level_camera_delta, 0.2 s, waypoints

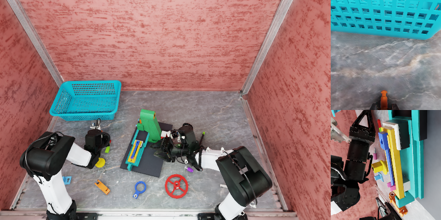R -43 778 396, -91 39 17, 35 91 -24, 44. L -337 865 536, -14 50 86, 99 0 16, 13. Camera 882, 1 78 63, 100 -1 0

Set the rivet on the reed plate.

R500500500500500500501 L500500500500500500492
